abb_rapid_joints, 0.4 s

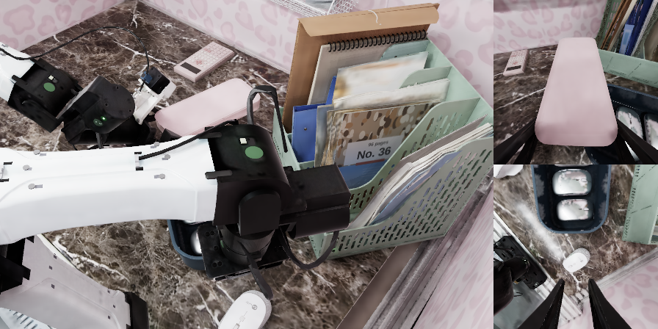R joints -37 71 65 -83 -15 -92, 177 -383 165, 16 20 -97, 82 -57 1, 31. L joints -64 112 76 -10 -42 -33, 316 -87 128, 83 -17 -53, -22 -98 -2, 89. Camera -39 -567 691, 51 41 -75, 64 -77 1
T_ROB_R: MoveAbsJ [-36.9,71.2,64.9,-83.0,-15.0,-92.3], vmax, fine, tool0;
T_ROB_R: g_MoveTo 31.0;
T_ROB_L: MoveAbsJ [-64.2,111.7,76.1,-10.0,-42.2,-33.1], vmax, fine, tool0;
T_ROB_L: g_MoveTo 88.9;

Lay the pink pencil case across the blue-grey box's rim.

T_ROB_R: MoveAbsJ [-36.9,71.2,65.0,-83.1,-15.0,-92.3], vmax, fine, tool0;
T_ROB_R: g_MoveTo 30.3;
T_ROB_L: MoveAbsJ [-72.1,109.0,73.8,-9.3,-41.1,-31.6], vmax, fine, tool0;
T_ROB_L: g_MoveTo 76.4;
